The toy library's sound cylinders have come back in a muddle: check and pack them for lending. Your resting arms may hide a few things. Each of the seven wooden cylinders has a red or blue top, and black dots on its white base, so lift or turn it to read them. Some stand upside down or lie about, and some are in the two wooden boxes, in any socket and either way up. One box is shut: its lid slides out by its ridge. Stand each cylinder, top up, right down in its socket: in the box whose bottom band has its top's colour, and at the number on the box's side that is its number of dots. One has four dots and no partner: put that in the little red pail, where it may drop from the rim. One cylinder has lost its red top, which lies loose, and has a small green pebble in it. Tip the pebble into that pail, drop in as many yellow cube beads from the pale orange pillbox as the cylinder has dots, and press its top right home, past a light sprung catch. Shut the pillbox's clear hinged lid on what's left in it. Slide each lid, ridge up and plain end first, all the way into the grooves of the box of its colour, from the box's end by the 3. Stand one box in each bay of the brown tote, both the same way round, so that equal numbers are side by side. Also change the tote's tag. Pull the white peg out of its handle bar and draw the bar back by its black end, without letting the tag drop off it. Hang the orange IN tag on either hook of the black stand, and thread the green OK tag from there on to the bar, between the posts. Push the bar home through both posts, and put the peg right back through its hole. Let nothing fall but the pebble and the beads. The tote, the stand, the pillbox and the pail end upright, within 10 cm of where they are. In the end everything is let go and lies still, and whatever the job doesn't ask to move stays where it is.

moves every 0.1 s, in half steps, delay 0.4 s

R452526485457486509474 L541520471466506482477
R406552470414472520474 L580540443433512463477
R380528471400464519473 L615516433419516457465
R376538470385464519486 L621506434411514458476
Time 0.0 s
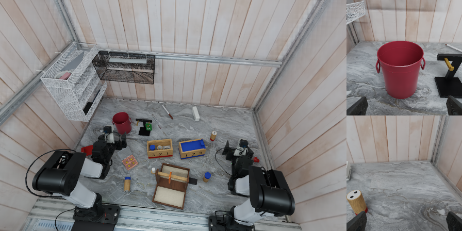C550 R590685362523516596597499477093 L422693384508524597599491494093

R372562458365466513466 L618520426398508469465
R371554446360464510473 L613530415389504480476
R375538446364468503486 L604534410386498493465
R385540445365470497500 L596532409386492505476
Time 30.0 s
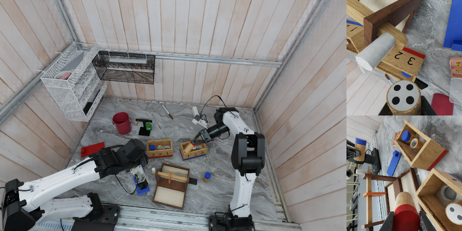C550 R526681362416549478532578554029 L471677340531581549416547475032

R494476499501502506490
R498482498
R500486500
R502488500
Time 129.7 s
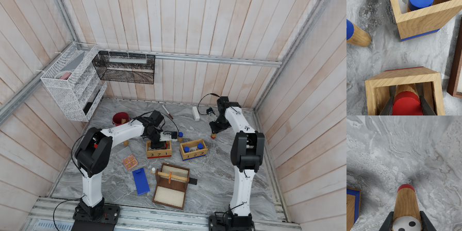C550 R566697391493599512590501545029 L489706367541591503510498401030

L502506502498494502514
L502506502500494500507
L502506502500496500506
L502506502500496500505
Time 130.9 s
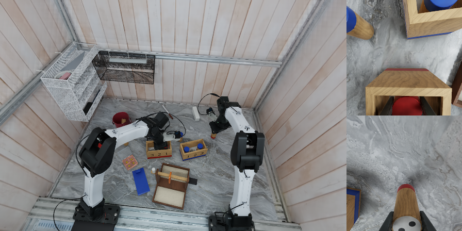C550 R566697391493599512590501545029 L490707367534594505520498402030

L502456498
L499466494
L502468496504504496500
L515442506531522468500
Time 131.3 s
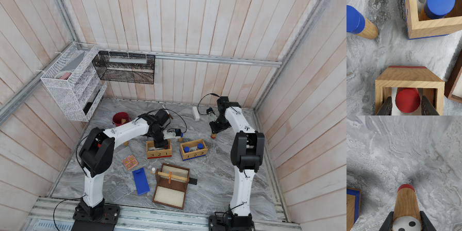C550 R566697391493599512590501545029 L490702368532595505522498402035

L526418513556542443500
L523406507575554431521
L526400515584558426521
R471448491504516522490 L528402519591560431511
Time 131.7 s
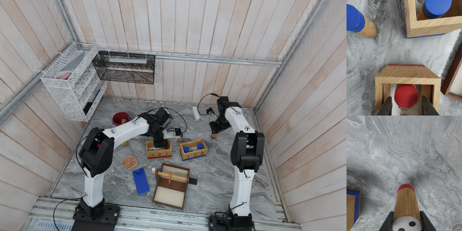C550 R566697391493599512590501545029 L490701367532595505521498402035

R442396484507534543490 L530404515595560435500
R412370474505548566490 L529402509602560440500
R394352468503556580490 L525396505608558443500
R385362463494558589490 L520392502613556449500
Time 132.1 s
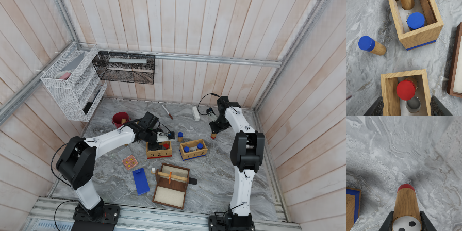C550 R566697390492599512590502543029 L490693367560577521502525403056

R380388453481556595490 L516390498617554452500
R377412448463550597490 L513390492620550458500
R375418448455544598490 L509394487622548462500
R376412452449536596490 L506408485619542466500
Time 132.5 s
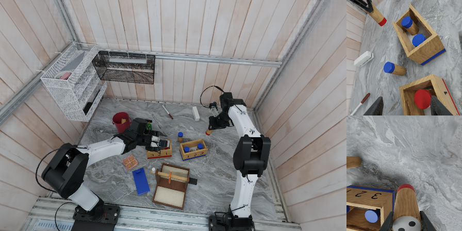C550 R555680386466592521593530520029 L494685369581550530490562422056

R379404449446530595490 L500428484613538471500
R382400453442522591490 L498436480614534475500
R386402451438514590490 L496436478616532477500
R394418452437506580490 L493432475620530478500
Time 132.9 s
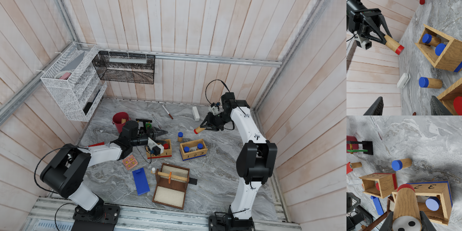C550 R539674377435574515573567487029 L496671369594519530492593464056

R402434451435498570490 L491432473623528480500
R434444467457496549490 L491440477595520483500
R462454482478496535490 L494452481567514488500
R485466494491498523490 L494470483540508493500
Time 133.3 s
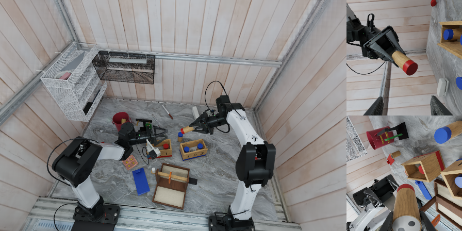C550 R521666369412548505541580456029 L497664368598498519500599511056

R494476497496498517490 L493484489524504497500
R496480496499498512490 L493490495516502498500
R496482496499498512490 L494492497512500499500
R498486498501498510490 L494494499508500499500
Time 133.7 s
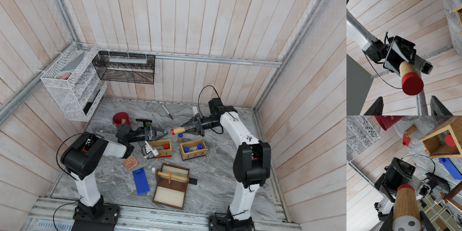C550 R513662364406533497529576442029 L497657364599486508509589544056

R500490498501498506490 L496496500
R500494498
hold
hold
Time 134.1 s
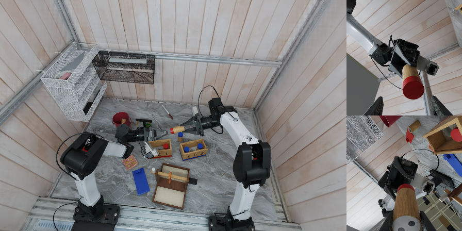C550 R512660364404529496526577441029 L497655363599485506510587549056

hold
hold
L507500507
L514500515500498498500
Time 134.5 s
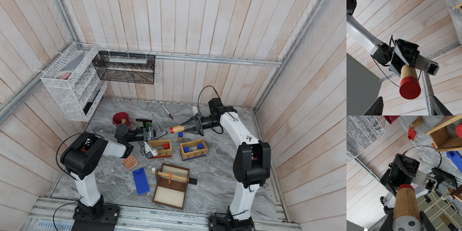C550 R511660364404527495525577442029 L496655363599485506510586550056

L524500517
L534504514
L540504512
L545504509
L533510510494496501500
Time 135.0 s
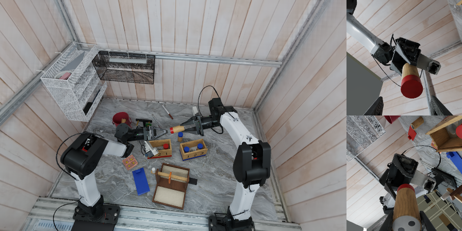C550 R512660364404527495525578442029 L497654364599484506511585551056

L519514512492496501500
L510518513492494501500
L507514511494496501500
L507512509494496501500
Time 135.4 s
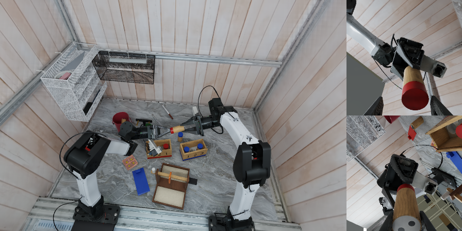C550 R512660364404527495525578442029 L503652364598483504512584553056

L507510509494496501500
L505508507494496501500
L504504504
L504504502
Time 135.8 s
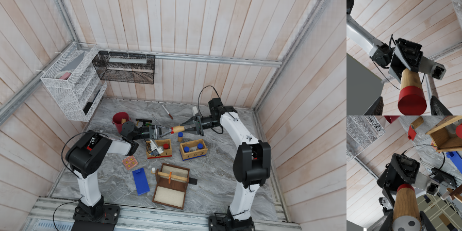C550 R512660364404527495525578442029 L503653365598483505512585552056

L502502500
hold
hold
hold
